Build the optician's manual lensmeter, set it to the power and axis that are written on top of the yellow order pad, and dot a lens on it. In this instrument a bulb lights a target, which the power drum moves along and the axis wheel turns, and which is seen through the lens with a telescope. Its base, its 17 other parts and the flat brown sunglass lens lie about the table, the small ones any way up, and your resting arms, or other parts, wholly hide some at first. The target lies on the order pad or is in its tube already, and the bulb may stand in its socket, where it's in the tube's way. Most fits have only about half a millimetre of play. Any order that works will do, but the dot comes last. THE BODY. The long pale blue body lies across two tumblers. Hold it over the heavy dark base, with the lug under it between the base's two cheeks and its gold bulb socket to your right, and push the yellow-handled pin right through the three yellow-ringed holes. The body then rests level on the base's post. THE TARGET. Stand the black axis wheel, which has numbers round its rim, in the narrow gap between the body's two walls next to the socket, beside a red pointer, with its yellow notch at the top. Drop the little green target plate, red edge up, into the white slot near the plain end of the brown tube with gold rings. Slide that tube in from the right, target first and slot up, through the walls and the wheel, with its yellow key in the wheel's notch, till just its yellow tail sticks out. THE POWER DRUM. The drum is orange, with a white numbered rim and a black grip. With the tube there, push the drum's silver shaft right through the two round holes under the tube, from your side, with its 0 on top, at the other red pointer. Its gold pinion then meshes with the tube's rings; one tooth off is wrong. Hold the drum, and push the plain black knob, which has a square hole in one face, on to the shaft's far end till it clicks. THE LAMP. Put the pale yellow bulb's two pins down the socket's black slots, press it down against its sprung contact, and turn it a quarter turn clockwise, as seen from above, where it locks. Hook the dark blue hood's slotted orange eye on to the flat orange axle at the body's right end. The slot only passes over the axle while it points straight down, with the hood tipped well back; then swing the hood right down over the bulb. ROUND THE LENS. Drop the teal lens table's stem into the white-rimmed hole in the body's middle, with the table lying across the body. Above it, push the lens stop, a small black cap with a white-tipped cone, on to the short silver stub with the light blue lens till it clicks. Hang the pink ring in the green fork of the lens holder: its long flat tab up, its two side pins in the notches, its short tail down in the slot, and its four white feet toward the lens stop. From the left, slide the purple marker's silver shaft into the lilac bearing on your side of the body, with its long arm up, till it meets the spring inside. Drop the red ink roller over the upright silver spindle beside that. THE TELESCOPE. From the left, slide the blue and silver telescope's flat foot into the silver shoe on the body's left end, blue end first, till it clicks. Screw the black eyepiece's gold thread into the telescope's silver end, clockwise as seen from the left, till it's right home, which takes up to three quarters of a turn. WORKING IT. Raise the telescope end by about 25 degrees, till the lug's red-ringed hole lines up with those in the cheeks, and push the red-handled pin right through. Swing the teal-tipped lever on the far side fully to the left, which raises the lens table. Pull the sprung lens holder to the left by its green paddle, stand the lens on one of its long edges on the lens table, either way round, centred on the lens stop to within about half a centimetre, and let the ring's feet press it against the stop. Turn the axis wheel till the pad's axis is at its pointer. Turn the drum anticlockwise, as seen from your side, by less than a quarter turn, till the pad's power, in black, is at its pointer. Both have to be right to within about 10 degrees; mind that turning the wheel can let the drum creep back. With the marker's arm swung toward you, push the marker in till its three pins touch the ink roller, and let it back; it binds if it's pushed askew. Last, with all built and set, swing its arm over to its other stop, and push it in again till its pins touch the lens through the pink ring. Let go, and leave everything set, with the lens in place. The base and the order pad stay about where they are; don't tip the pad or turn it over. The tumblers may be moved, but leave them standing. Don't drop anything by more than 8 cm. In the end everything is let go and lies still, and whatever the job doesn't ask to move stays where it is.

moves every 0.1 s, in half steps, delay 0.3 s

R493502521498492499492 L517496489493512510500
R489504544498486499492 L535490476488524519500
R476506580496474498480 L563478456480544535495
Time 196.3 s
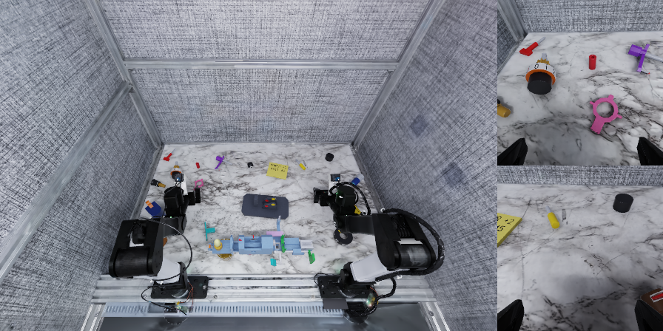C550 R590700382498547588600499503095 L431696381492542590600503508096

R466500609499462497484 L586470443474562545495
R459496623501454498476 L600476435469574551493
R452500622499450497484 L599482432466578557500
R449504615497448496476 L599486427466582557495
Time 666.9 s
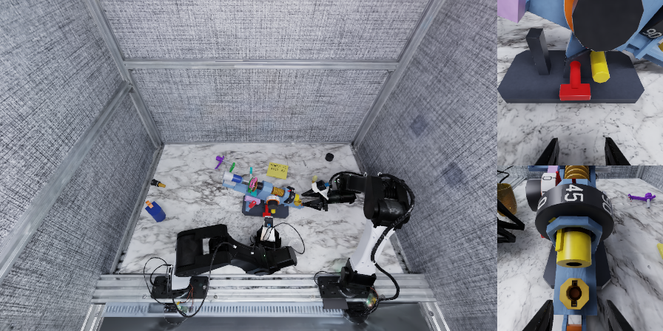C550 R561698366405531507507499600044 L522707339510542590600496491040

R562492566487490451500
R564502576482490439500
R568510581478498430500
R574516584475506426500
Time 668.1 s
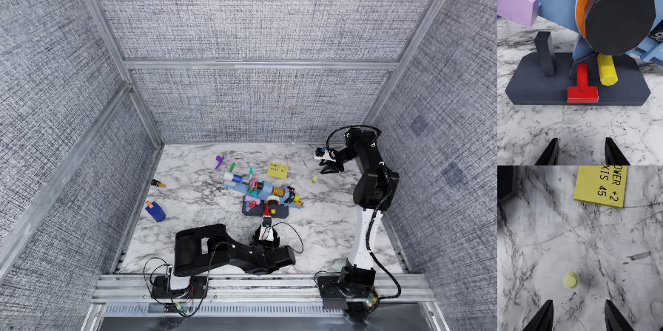C550 R588692404448585511510494599044 L520707339508542590600497492040

R503514495
R501510498
R500504500
hold
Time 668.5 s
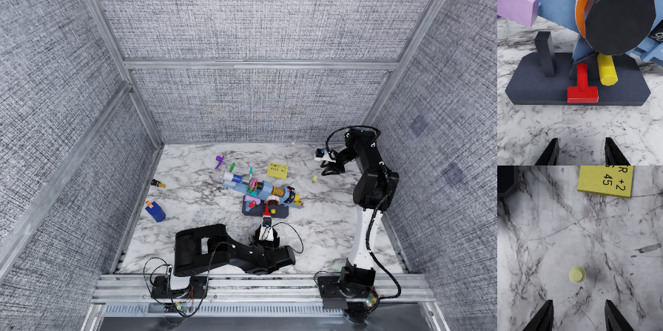C550 R589693402451587508512498599044 L520707339508542590600497492040

hold
hold
R499496502
R499496502
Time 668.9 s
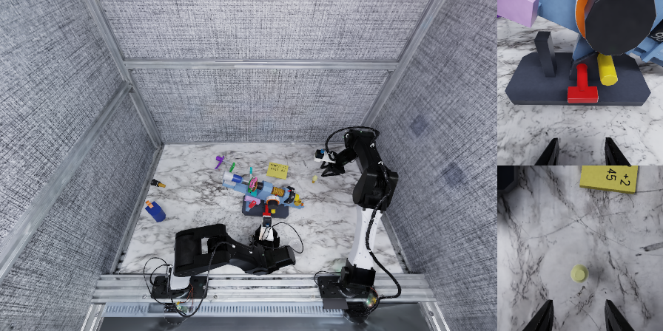C550 R589694402452587507512499599044 L520707339508542590600497492040

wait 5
R496502500490524493500
R493504501479548484500
R491506500471570478500
R495494502474582473500
R501484503481592472500
R507476508486598470500
R510476512492600471500
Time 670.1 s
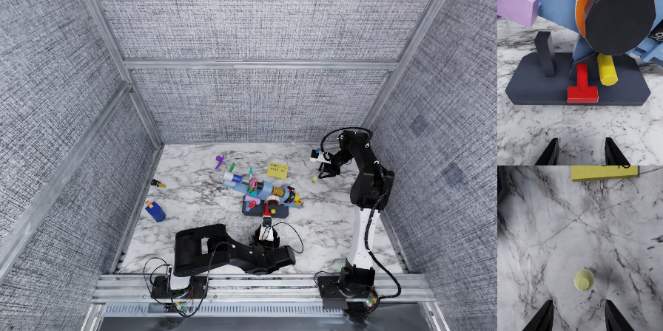C550 R586698401458591503530511595044 L520707340508542590600497492040

R510480516499602472500
R509486514502604474500
R510484516508606477500
R509480521517606480500
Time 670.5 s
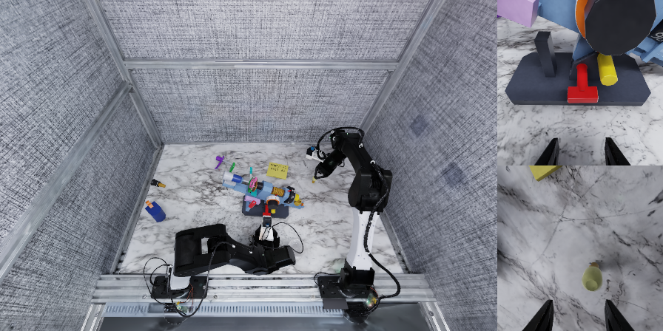C550 R584699399474596505568515572044 L520707340508542590600497492040

R511478522523606483500
R512478524526598484500
R511478531532592487500
R513486532530570491500
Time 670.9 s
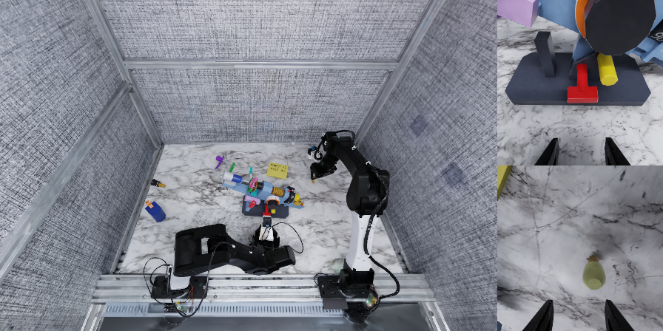C550 R582701398490599509594507533044 L520707340508542590600497492040

R516490531526550493500
R516490533525530495500
R517492532522520496500
R515494528518512496500
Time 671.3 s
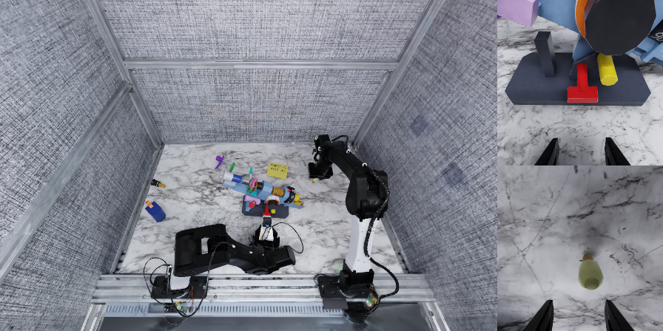C550 R582703398501599515600499496044 L520707340508542590600497492040

R514494525517508498500
R514498525515506497500
R516504522513506496500
R514508521513506496500
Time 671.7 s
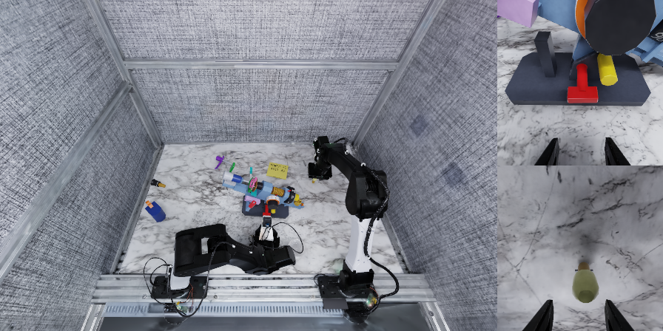C550 R582705400504598518599499487044 L520707340508542590600497492040

R514514521511506497500
R515510519511504497500
R514506521511504497500
R511506517509504496500
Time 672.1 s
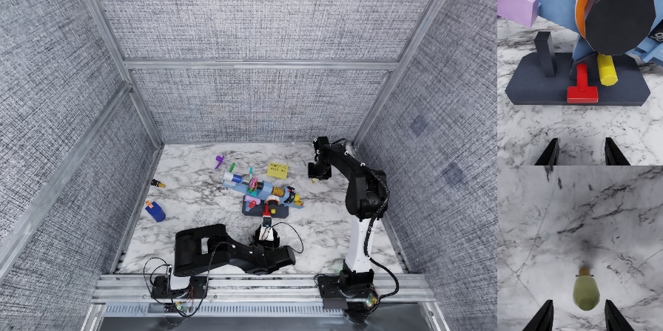C550 R582706401504598520599499487044 L520707340508542590600497492040

R510506514509504496500
R513506514509504496500
R513506514508504497500
R511502513506504497500
